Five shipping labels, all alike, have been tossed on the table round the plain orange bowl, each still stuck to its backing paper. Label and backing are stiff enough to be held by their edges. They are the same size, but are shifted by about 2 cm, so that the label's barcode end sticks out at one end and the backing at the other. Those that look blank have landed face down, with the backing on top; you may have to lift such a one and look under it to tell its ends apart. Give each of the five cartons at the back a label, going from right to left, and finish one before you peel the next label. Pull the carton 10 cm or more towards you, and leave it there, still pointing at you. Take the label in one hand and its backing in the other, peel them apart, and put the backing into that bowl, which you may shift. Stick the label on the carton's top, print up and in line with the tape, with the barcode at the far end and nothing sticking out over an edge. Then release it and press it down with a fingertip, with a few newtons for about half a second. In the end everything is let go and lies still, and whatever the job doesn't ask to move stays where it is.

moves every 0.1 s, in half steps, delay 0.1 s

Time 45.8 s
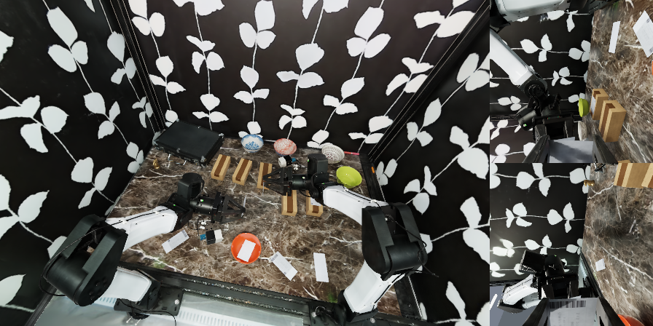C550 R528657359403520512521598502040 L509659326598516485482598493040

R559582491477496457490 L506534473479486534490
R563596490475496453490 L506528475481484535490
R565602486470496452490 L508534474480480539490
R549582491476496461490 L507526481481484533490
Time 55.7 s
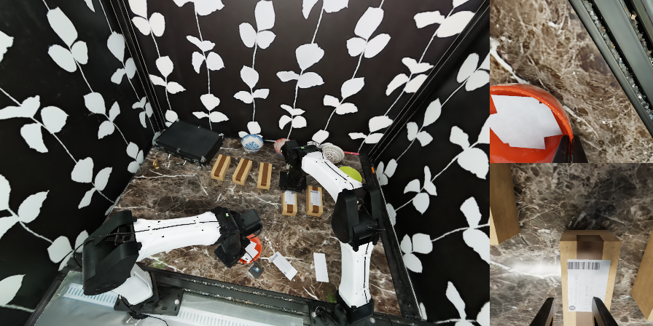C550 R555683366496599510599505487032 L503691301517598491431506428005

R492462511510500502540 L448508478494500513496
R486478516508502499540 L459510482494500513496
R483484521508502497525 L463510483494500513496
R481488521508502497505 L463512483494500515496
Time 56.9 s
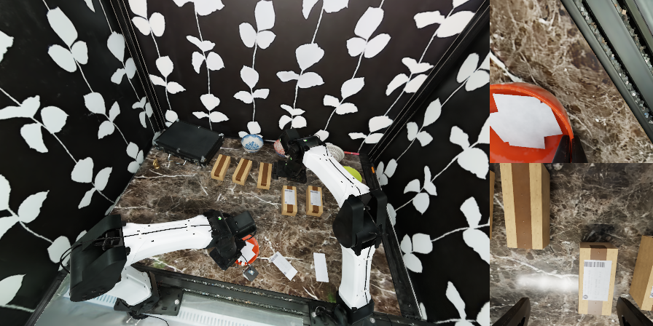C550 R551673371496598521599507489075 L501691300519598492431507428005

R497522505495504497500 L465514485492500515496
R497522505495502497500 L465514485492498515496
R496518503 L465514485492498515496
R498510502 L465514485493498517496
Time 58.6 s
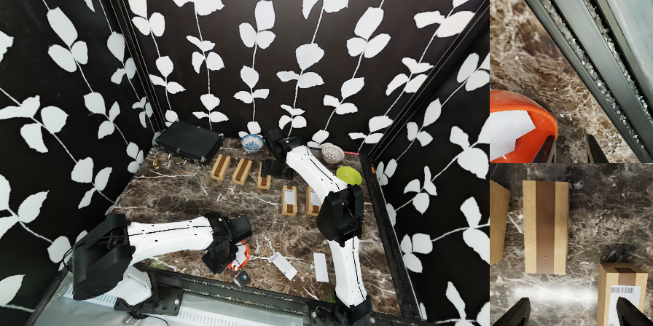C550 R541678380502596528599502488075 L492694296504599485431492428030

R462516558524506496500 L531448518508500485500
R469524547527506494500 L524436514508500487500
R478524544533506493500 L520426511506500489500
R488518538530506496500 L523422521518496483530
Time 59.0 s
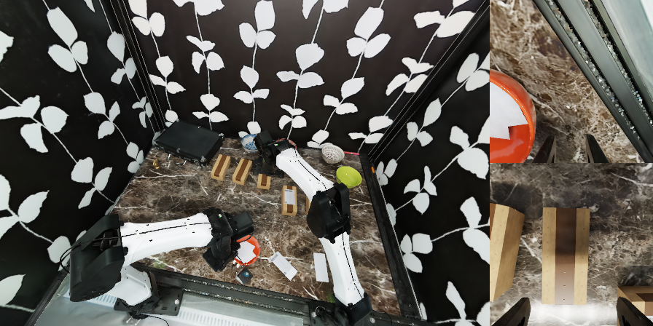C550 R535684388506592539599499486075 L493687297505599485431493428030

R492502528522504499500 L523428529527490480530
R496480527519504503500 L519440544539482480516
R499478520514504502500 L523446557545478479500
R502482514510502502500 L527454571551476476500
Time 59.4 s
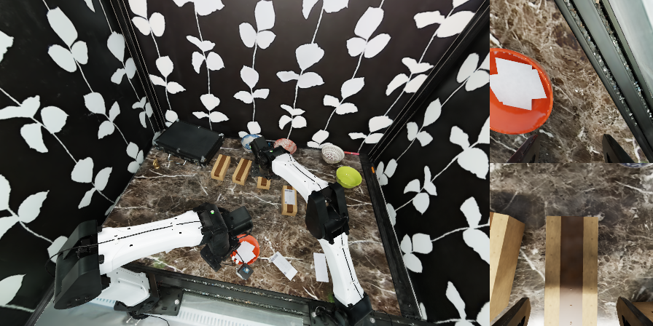C550 R534687390508590544599498486075 L493680300510599496435503424059

R501484510508502501500 L530456580557474473500
R501486506506502501500 L533460582558474471500
R503484504 L533460582558474471500
R502486502 L537462581560472471500
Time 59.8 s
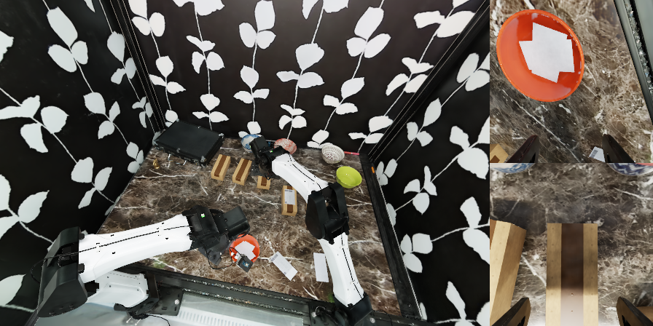C550 R534686392509588546599498485075 L492677309513597522445525421059

R502486500 L538460579560472469500
R500488500 L538462563548480470500
R500488500 L537460559548480468500
R500492500 L537458557548480468500
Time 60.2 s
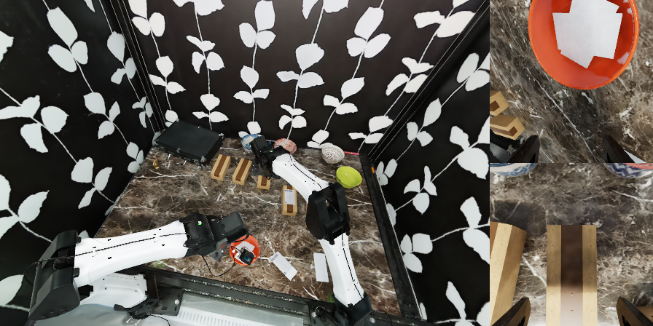C550 R534685392508588547599499484075 L493676316513590542453543423059

L536460549544482469500
L535460547544480469500
L535458545546480467500
L535458543548480466500
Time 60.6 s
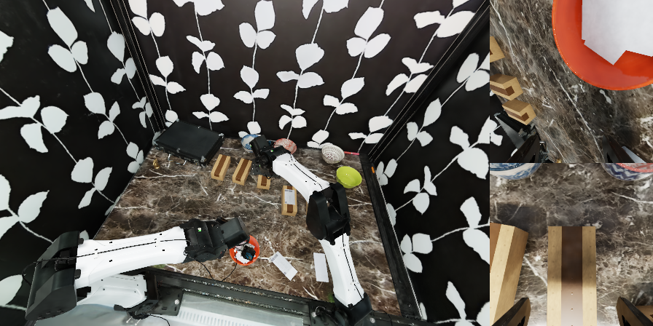C550 R534685392508588547599499484075 L493677320513583555459555427059

L533460542551478464500
L534458539557474463500
L534456535561472460500
L533454531565470460500
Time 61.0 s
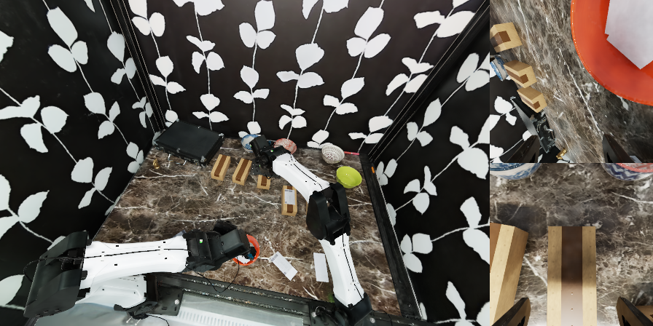C550 R534685392508588547599499484075 L494678323512570570466570437059

L529456528543448425500
L526454524524430389500
L524450523509416357500
L525456518500412342500
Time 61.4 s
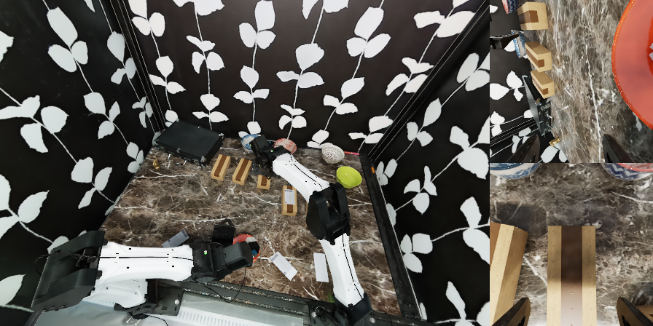C550 R534685392508588547599499484075 L494677325510554583507583445059

L522464513495410337500
L522466511493410335500
L522468511493410333500
L522468511493410333500
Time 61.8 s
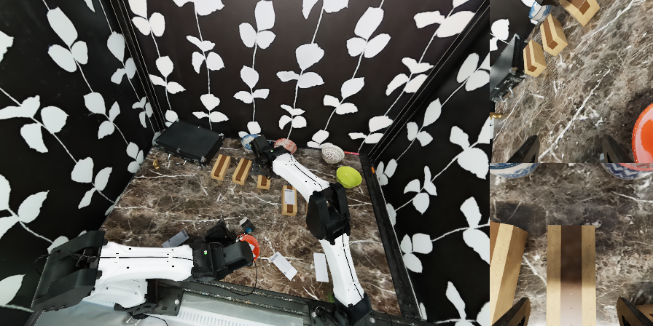C550 R534685391508588547599499484075 L495676326510553584570557457059

L522468511497434375500
L520468509503458415500
L520470509506476448500
L520470509509486464500
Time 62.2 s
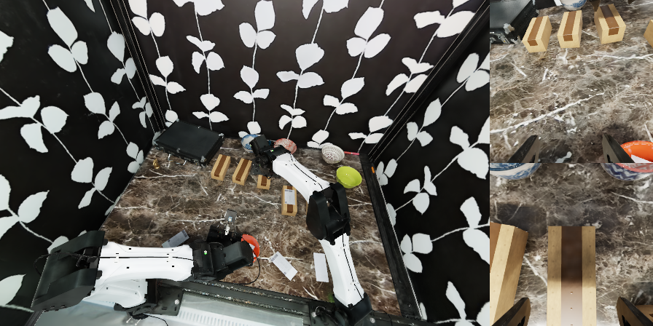C550 R534685392508588547599499484075 L495676326509552585597513481059

L520470509510490474500
L520470509511494478500
L518472509510496484500
L515476508508498489500
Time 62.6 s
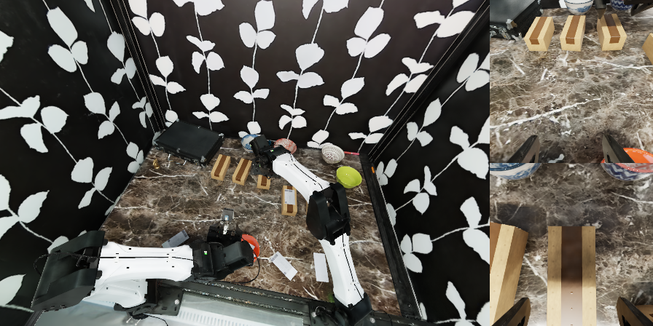C550 R534685392508588547599499484075 L496674326510550586599504486059

L511482504505500493500
L509486503503500495500
L506490501
L504494501
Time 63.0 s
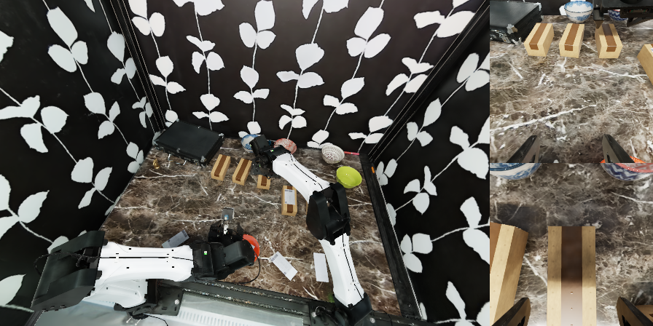C550 R534685392508588547599499484075 L497673327511547587599501487059

hold
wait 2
R498524500
R498544500
R496574501
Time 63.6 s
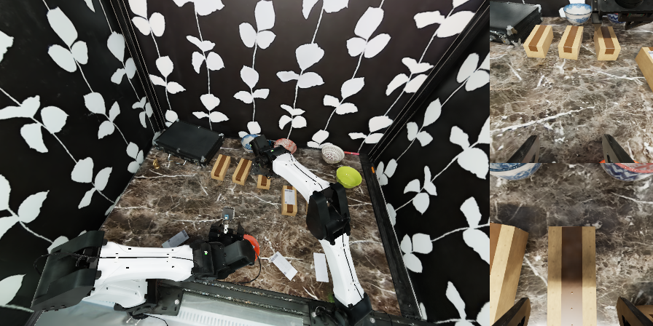C550 R534685392508588548599499484075 L497672327511547588599500487059

R497598496
R496578501
R494558503
R495540505
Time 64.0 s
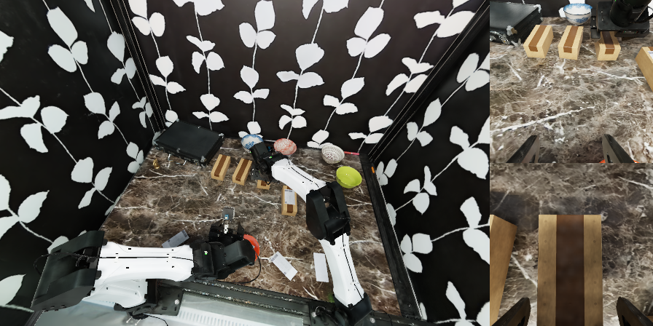C550 R534693391508588548599499484075 L497672327511547588599500487059

R496538499498498500474
R499538494496498499474
R500536474493498497486
R497534456493498497493
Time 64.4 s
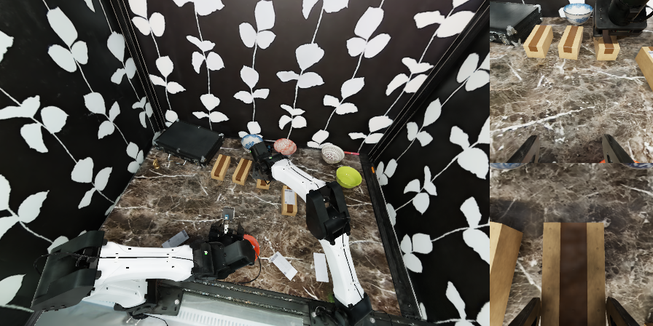C550 R533692393507586550599501484056 L497672327511547588599500487059

R497534426493496497493
R493534402490494498493
R492532392490494498490
R490532392490494498490
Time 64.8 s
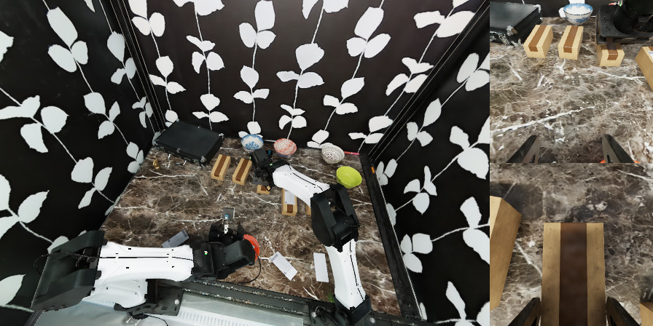C550 R533692384507586551599501485056 L497672327511547588599500487059

R492530392491496497504
R494530394491496497500
R496528393491496497490
R500528393491496497490
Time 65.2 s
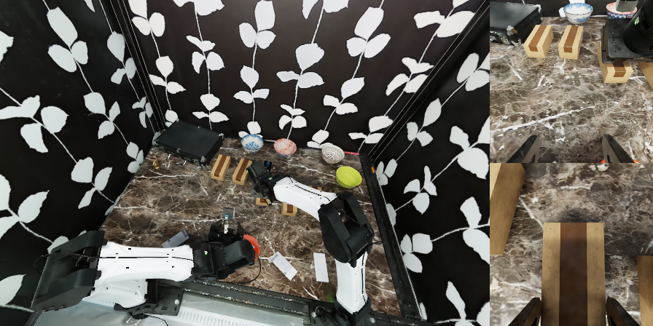C550 R531692369505586551599501488056 L497672327511547588599501487059

R500528395491498497504
R502528423491498497500
R505526453493500497490
R509526478493502497517
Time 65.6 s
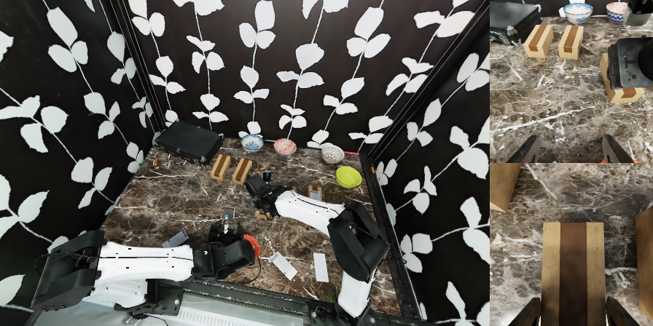C550 R529692357504586551600501490057 L497672327511547588599501487059

R512526488493502497517
R511486490493500497513
R511446492493500497500
R511436468489490496500
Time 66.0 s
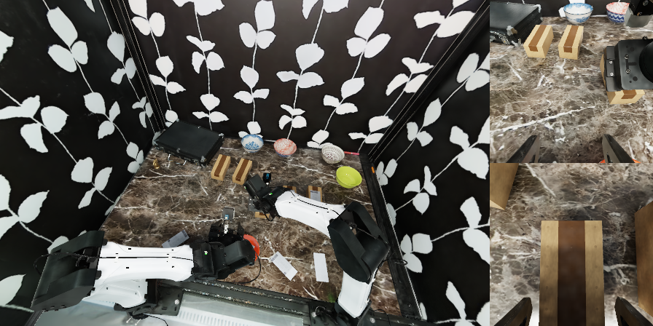C550 R530691356506587549599499490073 L497672327511547588599501487059

R512438444487480496500
R521472412479472493500
R525508395474468488500
R524534389471466484500
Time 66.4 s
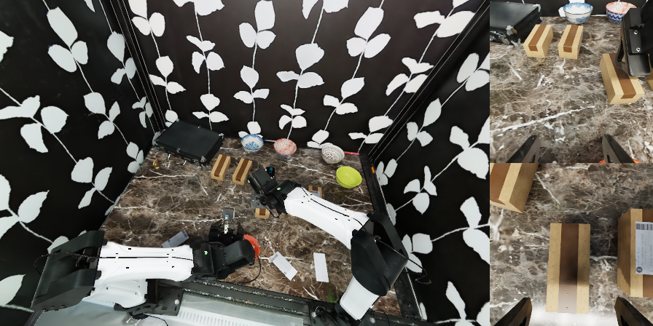C550 R531679351501587549600501495073 L497672327511547587599501487059

R519544388469464484500
R518540392472464488500
R519534400474466490500
R519536398474464490500
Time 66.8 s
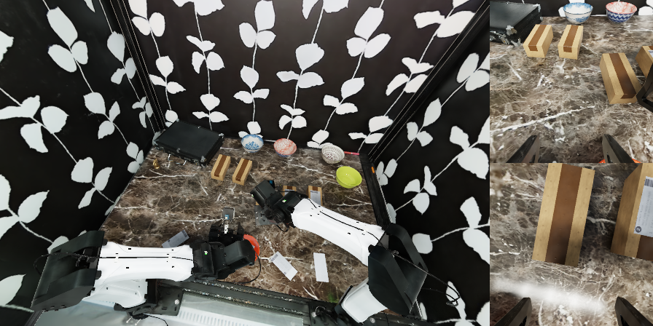C550 R534683337500592539599496510073 L497672327511547587599501487059

R517538396474462490500
R516538408476466491500
R517542410474462490500
R519544412472460490500
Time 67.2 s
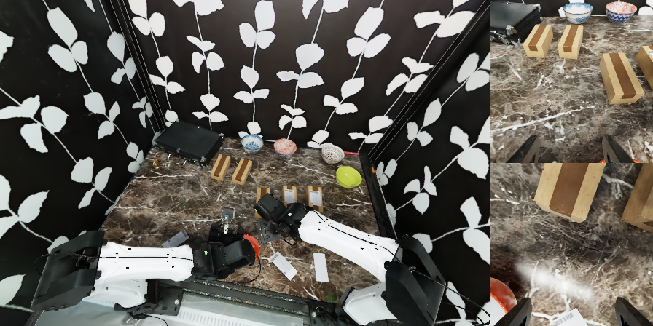C550 R536685324497595530597495525073 L497672327511547587599501487059

R516538429476466491500
R516538431474464490500
R512536435474462490500
R514534443476468491500
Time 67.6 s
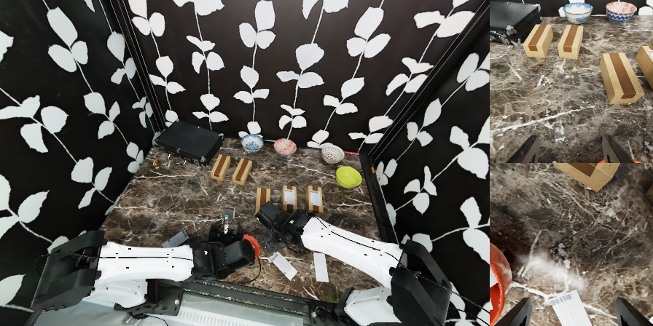C550 R537689315496598520591495541073 L497672327511547587599501487059

R514538445474464490500
R515540449470460488500
R515540455468454487500
R516540459463450483500
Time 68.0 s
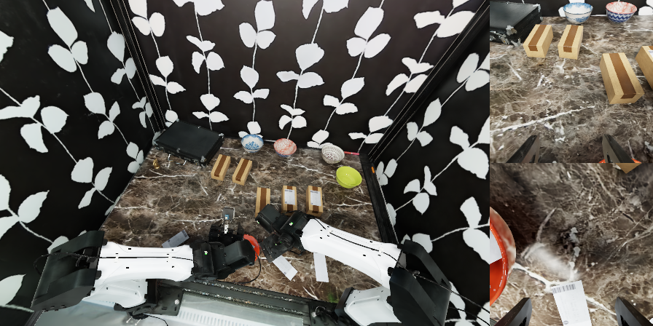C550 R537692311497599512583496555073 L497672327511547587599501487059

R511540468470462488500
R509534476479474493500
R509532480485486496500
R509534480487490496500
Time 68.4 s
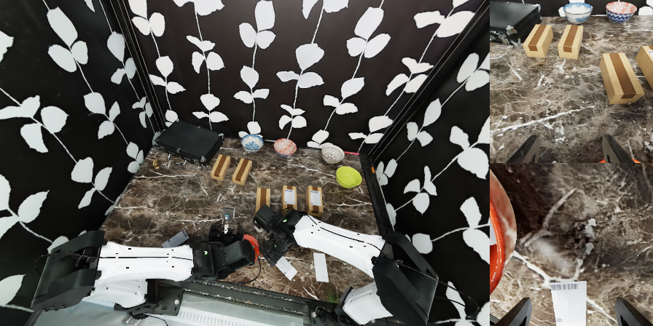C550 R538695309499600504575498566073 L497672327511547587599501487059

R511536480487494496500
R511540480487494496500
R513540478487496496500
R513536480487496496500
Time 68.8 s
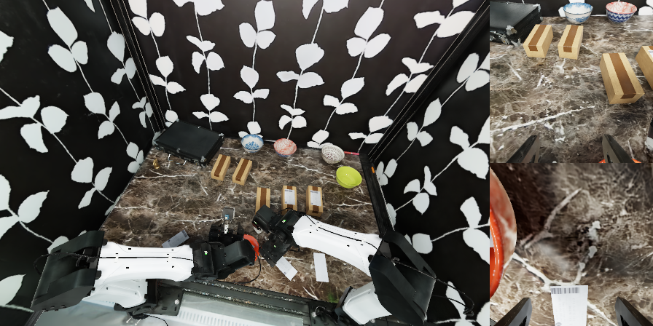C550 R537697309499600503574498567073 L497672327511547587599501487059

R513532480489496496500
R513528480489496496500
R515526478489496494500
R515526478487496494500
